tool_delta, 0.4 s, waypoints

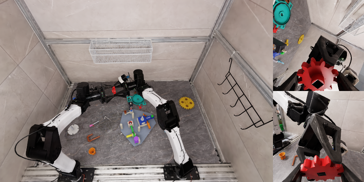R -147 640 532, -94 2 -33, -33 -7 94, 65. L -159 638 526, 85 21 48, -3 -89 45, 65. Camera 896, -1 77 64, 100 1 0

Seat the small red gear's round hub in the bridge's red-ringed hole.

R502499500500500500490 L500500500500500500493
